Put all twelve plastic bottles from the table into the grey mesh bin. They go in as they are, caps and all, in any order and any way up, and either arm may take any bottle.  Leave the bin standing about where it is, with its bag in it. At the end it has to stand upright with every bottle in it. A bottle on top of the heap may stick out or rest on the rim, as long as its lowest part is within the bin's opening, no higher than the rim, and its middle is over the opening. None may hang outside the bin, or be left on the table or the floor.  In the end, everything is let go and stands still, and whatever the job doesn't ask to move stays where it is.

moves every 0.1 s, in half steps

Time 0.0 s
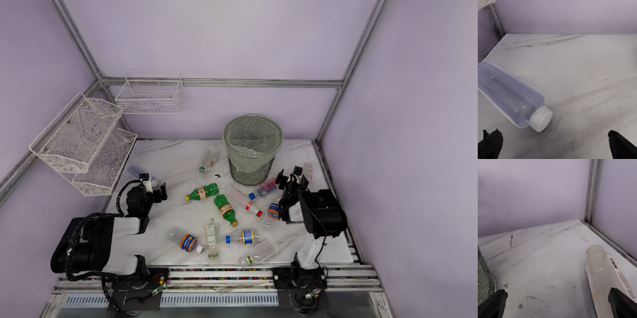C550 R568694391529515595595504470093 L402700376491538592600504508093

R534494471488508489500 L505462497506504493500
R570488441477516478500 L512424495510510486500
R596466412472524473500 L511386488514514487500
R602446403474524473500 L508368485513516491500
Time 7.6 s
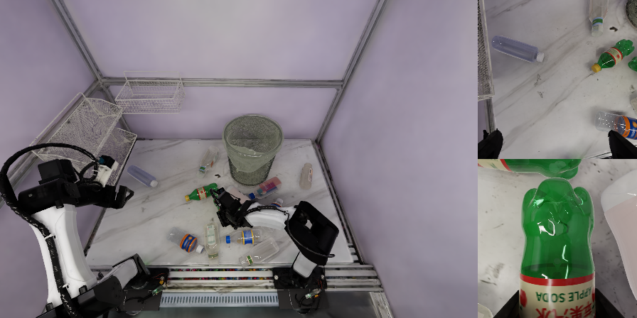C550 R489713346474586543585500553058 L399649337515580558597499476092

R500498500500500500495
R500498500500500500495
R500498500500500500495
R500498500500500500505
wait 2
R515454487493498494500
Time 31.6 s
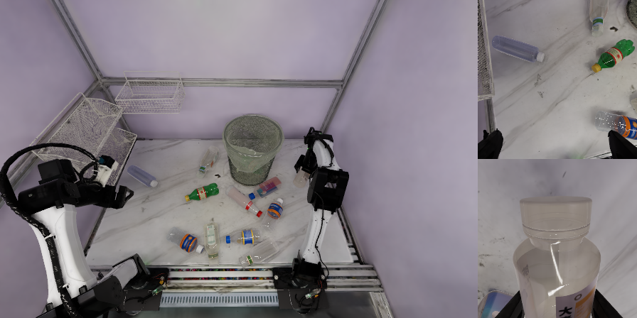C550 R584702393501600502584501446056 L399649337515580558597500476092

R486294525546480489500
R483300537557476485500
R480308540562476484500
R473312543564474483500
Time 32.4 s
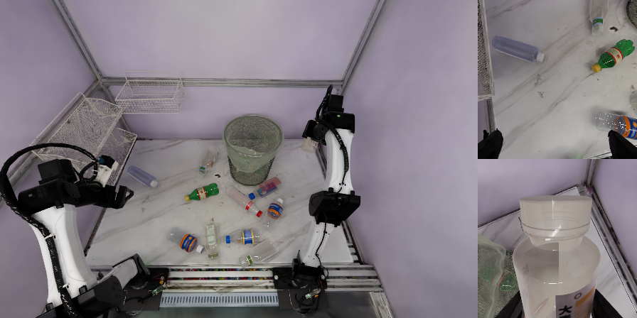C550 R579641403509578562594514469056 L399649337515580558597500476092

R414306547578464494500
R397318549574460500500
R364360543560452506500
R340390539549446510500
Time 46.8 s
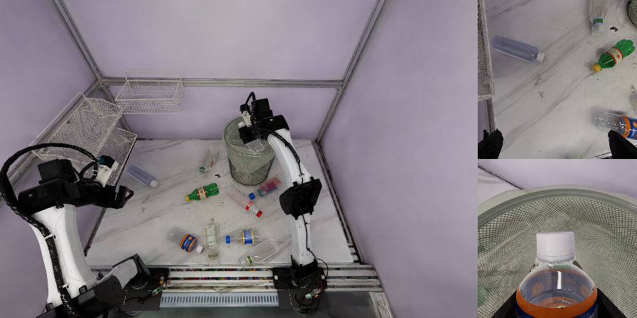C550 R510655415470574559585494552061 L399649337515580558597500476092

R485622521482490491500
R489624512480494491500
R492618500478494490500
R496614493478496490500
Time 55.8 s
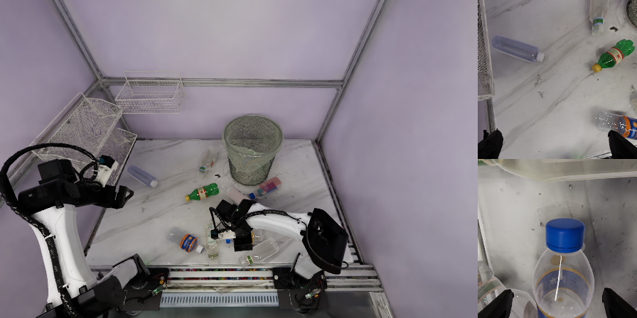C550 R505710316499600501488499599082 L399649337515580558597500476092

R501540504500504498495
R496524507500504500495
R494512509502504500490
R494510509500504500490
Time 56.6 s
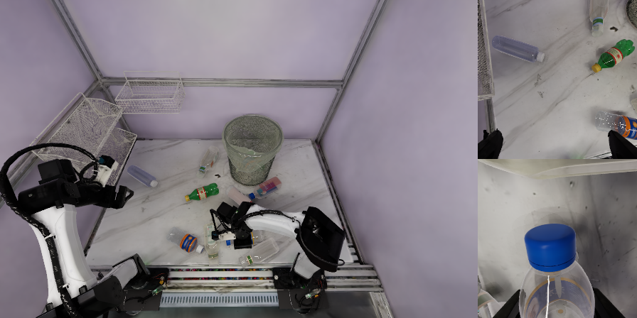C550 R505714316499600501489499599059 L399649337515580558597500476092

R497502503500500500490
R499502504500500500490
R500502502500500500490
R500502502500500500495
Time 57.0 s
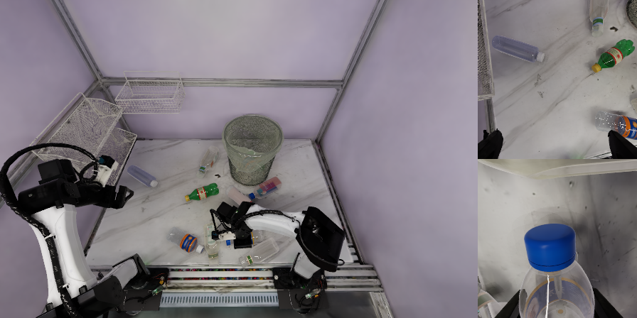C550 R505714316499600501489499599057 L399649337515580558597500476092

R500502502500500498495
R500502502500500498495
R500502502500500500505
R500502500
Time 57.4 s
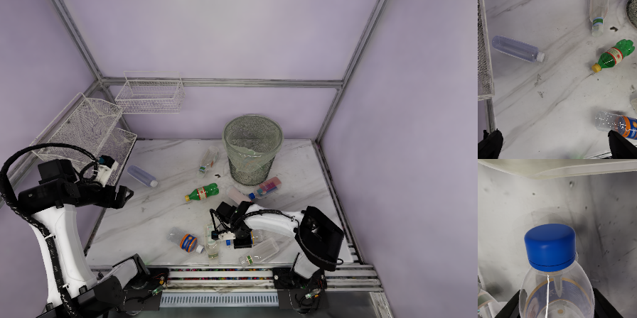C550 R505714316500600500489500599057 L399649337515580558597500476092

hold
R519448498502498492500
R536394496501498486500
R522348530518498494500
R504320561534498504500
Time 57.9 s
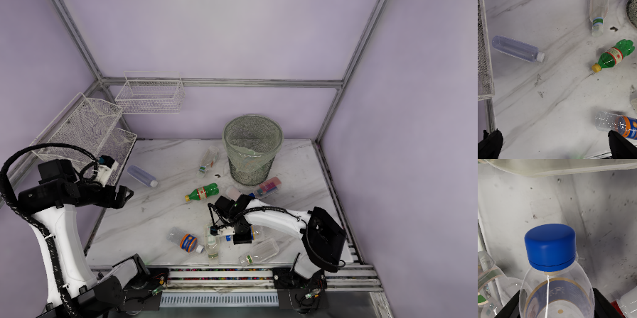C550 R504702320501600504490496599057 L399649337515580558597500476092

R497318573539512516500
R497328573537524524500
R500336574534536531500
R498334576531544541500
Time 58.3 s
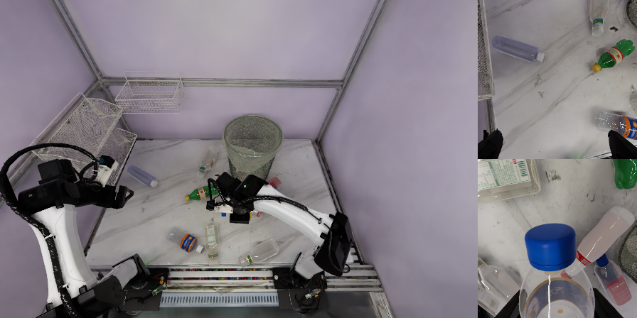C550 R501680332492597521501479598057 L399649337515580558597500476092

R497326580532546547500
R497320582535546552500
R500316582537544552500
R502320583539544553500
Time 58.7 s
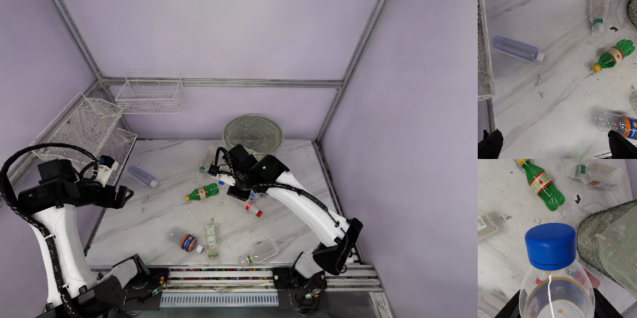C550 R499651349474586544534465587057 L399649337515580558597500476092

R505324588539542551500
R506328592542540549500
R510328603546540548500
R515326609550540547500
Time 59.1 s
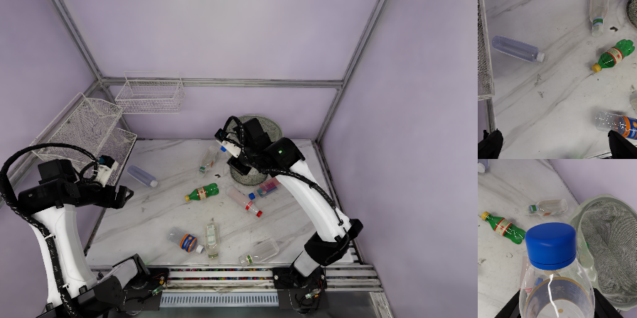C550 R500627364468569565559461571057 L399649337515580558597500476092

R523352625548542539500
R530378639544542531500
R534440646530542520500
R537488645518540511500
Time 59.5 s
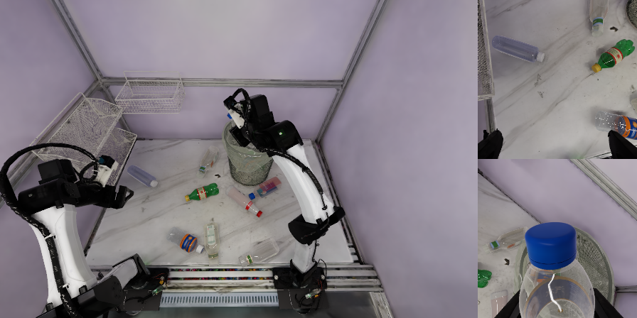C550 R504617387477555581577459550057 L399649337515580558597500476092

R535532626505536503500
R533548611500532500500
R534564589494528499500
R535572576490526500500
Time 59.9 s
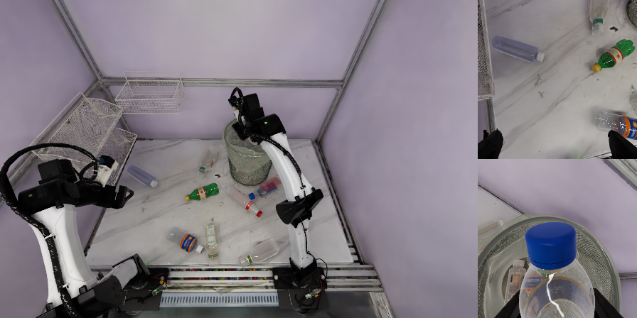C550 R508631405491561579582459541057 L399649337515580558597500476092

R537588558484524498500
R537600550478524499500
R537604536476522498500
R535608527473520500500
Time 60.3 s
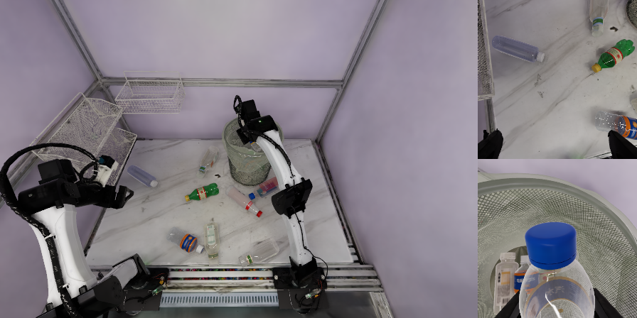C550 R515654416503574568585463537057 L399649337515580558597500476092

R533600516475520500500
R530598511475518502500
R525596508477516503500
R521596507477516503500
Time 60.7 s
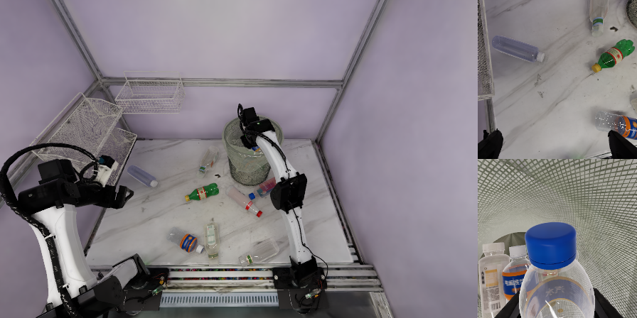C550 R521672418510583555588467534057 L399649337515580558597500476092

R518588502479514503500
R516578502483514504500
R513556499487510503500
R508540500491506502500
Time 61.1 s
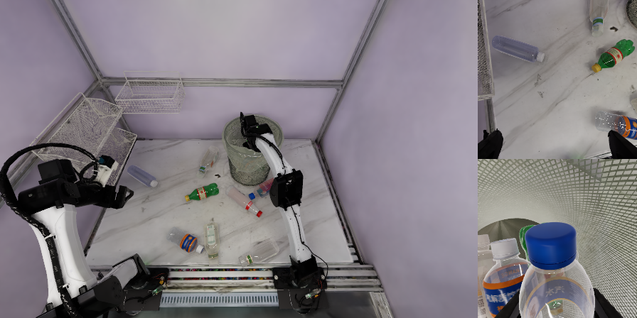C550 R524686419514588545590470532057 L399649337515580558597500476092

R501516502498504501519
R498504500500502502519
R496496501501500502513
R496492501
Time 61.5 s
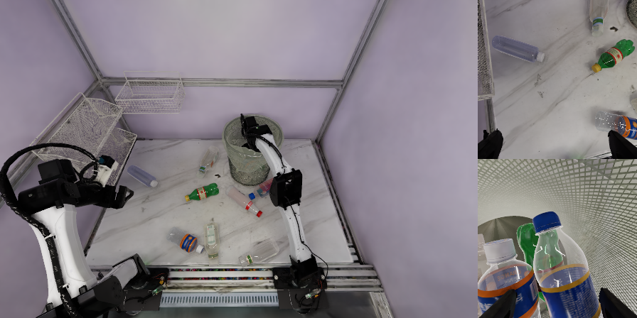C550 R525689419514589543590471531075 L399649337515580558597500476092

R496492501
R496492501
R490458483503498505500
R484426465504498509500
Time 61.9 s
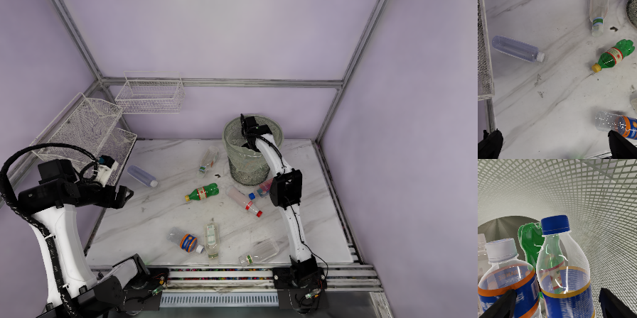C550 R524689418514590542591472531076 L399649337515580558597500476092

R478392456509496513500
R477358451517496516500
R474330455526494521500
R469322457531494524500
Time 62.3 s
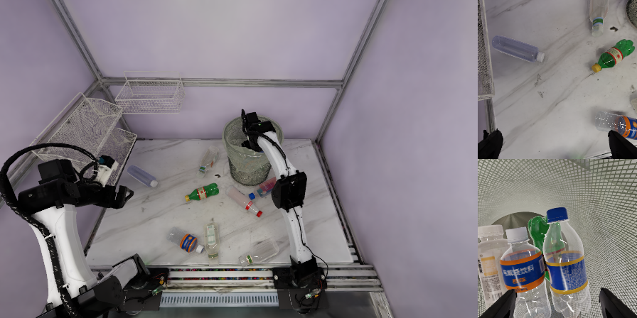C550 R523677413508589545592476531076 L399649337515580558597500476092

R471334458531494526500
R473348458528494527500
R476358455526492529500
R479362452523492530500
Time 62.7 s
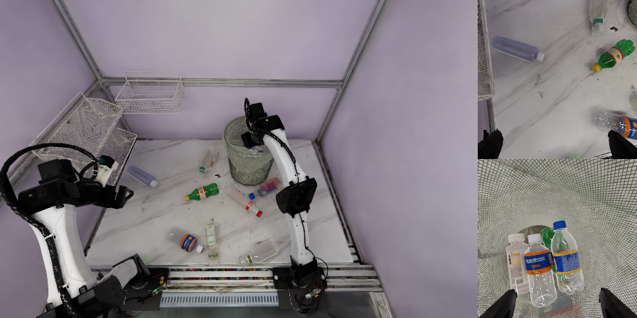C550 R520658409497583555594484530076 L399649337515580558597500476092

R484362438523490534500
R491360428522488538500
R505380427517492533500
R515398438516496527500
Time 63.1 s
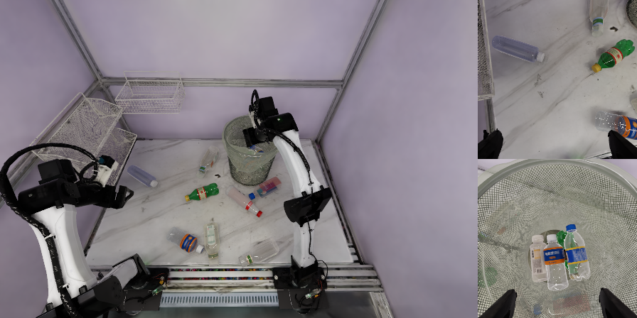C550 R519643399482578560594496534076 L399649337515580558597500476092

R513432462513498515500
R505460479508498510500
R496472491507498506500
R496474493507498506500
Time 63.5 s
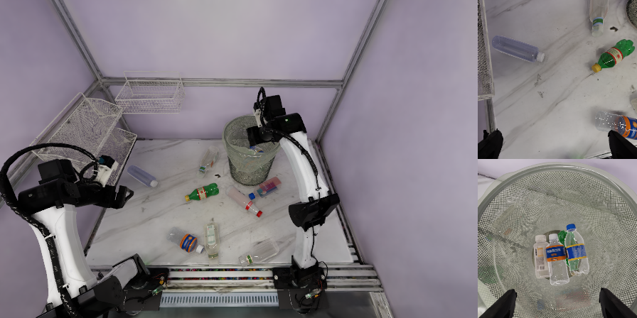C550 R521639397480577561594499533076 L399649337515580558597500476092

R498474493507498504500
R498474493507498504500
R499474494507498504500
R499474494508500502500
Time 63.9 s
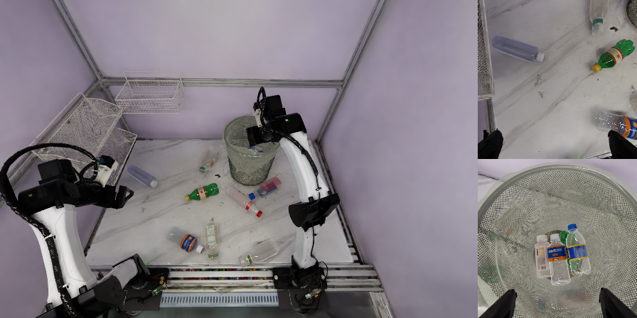C550 R521639396479577561594499534076 L399649337515580558597500476092

R501476494508500502500
R501480496506500501500
R500490500
hold
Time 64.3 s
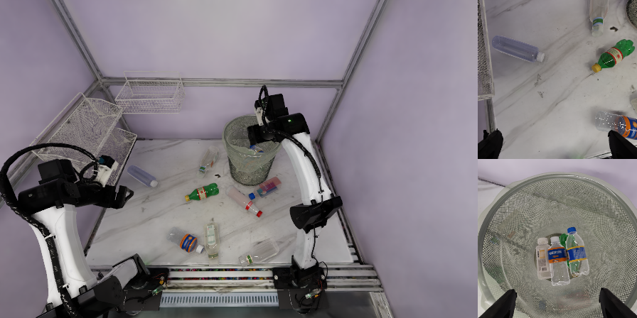C550 R521636395478574563594499534076 L399649337515580558597500476092

R499504504
R499504504
R499504504
R498502501
R498502501
R500504502
R500504502
R500504502
R498504501
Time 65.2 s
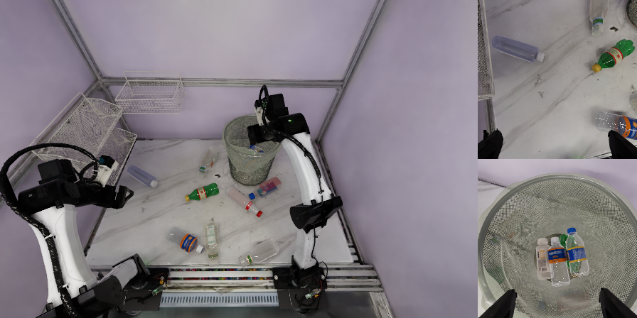C550 R521635395478574563594499534076 L399649337515580558597500476092

R500504502
R500506502
R500508502
R500508502
R500508502
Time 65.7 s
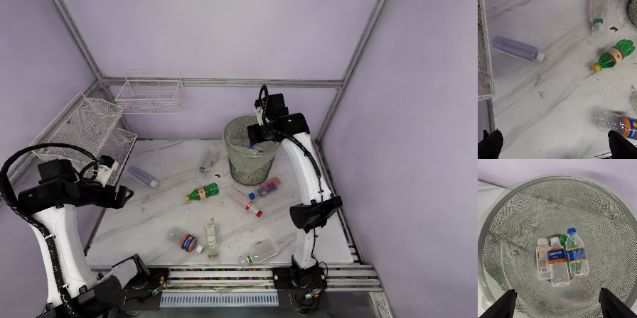C550 R521635396478574563594499534076 L399649337515580558597500476092

R500506502
hold
hold
hold
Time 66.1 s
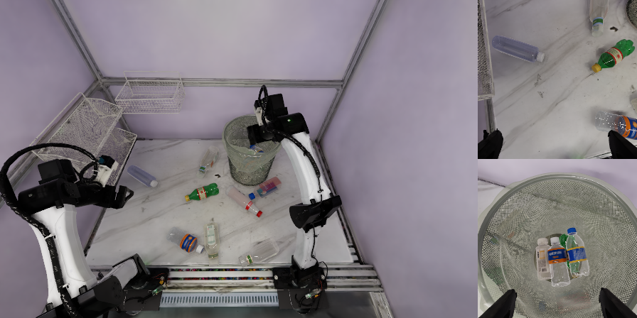C550 R521636396478575563594499534076 L399649337515580558597500476092

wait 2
R501492447501480488508
R501484395502460476508
R507490352502446466505
R509482329507438463500
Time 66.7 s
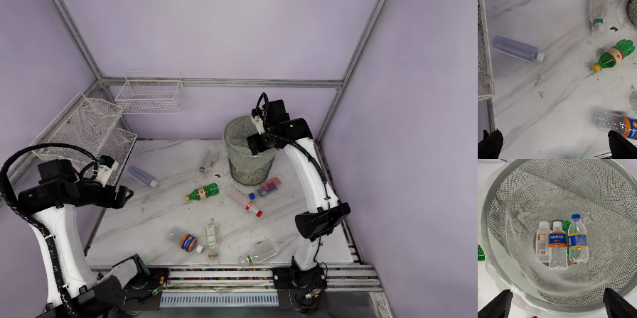C550 R521638383477579557587490548084 L399649337515580558597500476092

R509508327503434462500
R509542337496432458500
R506580347488428458500
R503600351483426459500
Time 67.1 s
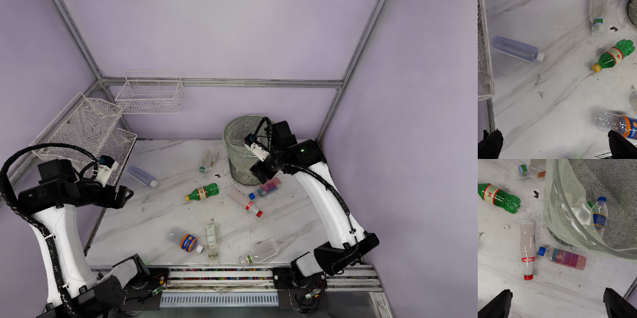C550 R522642361475583550567478571084 L399649337515580558597500476092

R503608351482422463500
R501604352483420469500
R503604354482416473500
R502606356481414475500
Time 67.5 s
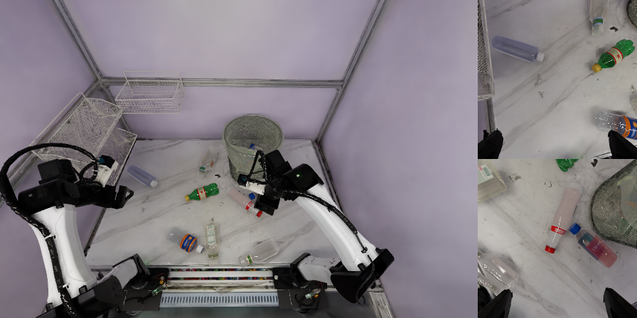C550 R522662336476593528525478594084 L399649337515580558597500476092

R502610356480412479500
R504612357480410483500
R507604368481414487500
R507596380480420491500
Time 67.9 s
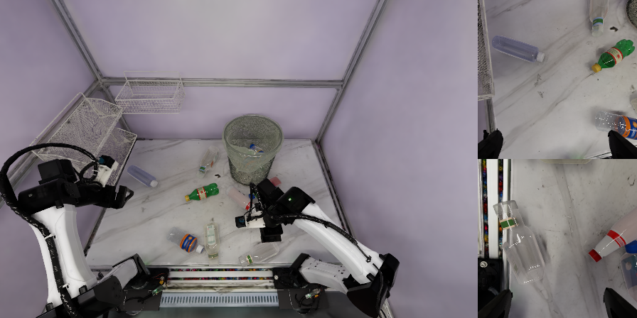C550 R522680315479597507481489597084 L399649337515580558597500476092

R511580404482438489500
R517568420482452489500
R517542448487472493500
R512522466493484496500
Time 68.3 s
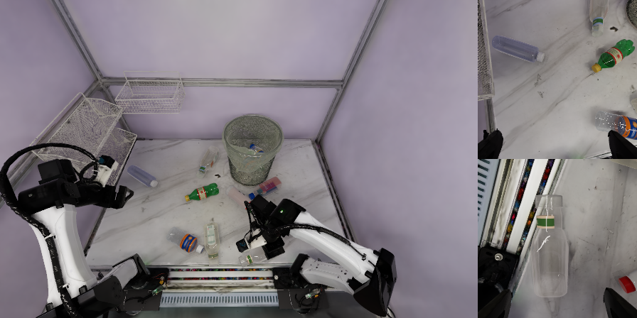C550 R523690305484599496459498591084 L399649337515580558597500476092

R510506478496492501500
R509504480496494501500
R513506481494496499500
R513506481494496499500
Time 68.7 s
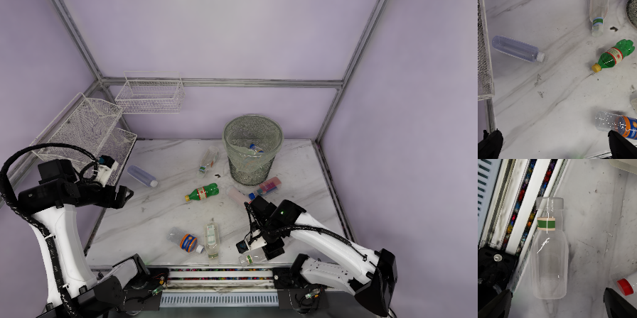C550 R523690305483598496457497590084 L399649337515580558597500476092

R513506482495498497500
R510504486
R507502489
R506502493
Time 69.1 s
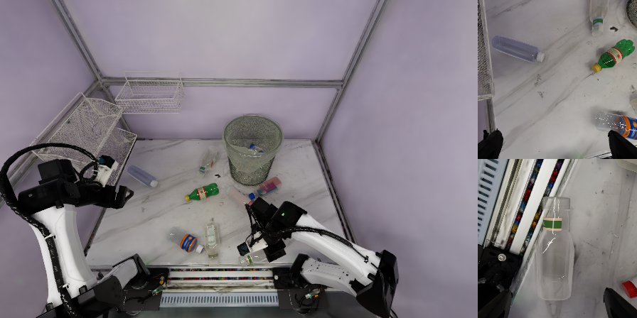C550 R524690303483598495456498590084 L399649337515580558597500476092

R503500497
hold
hold
hold
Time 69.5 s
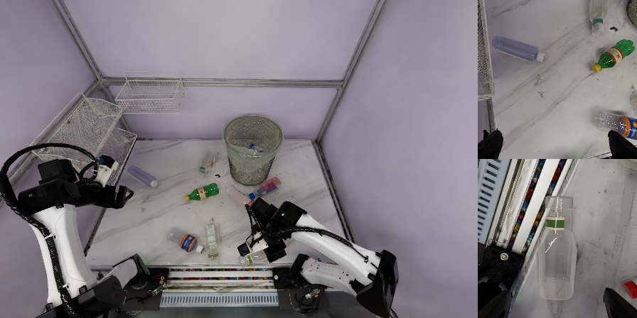C550 R524690303484599494456499590084 L399649337515580558597500476092

hold
R470540515506508510500
R441580531512514519500
R447610522508512516500
R457608516507508512500
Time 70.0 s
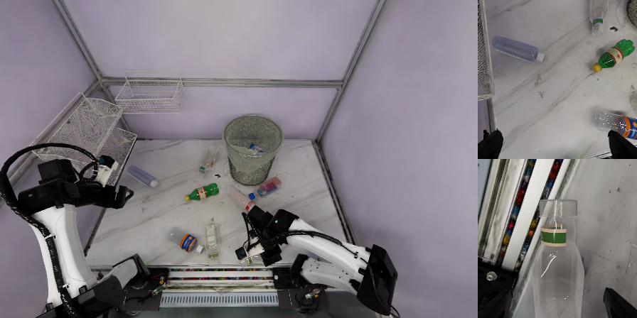C550 R522704302484599494459499591084 L399649337515580558597500476092

R478582505505504505500
R497562495500502500500
R498532501502502500495
R494514507501502502495
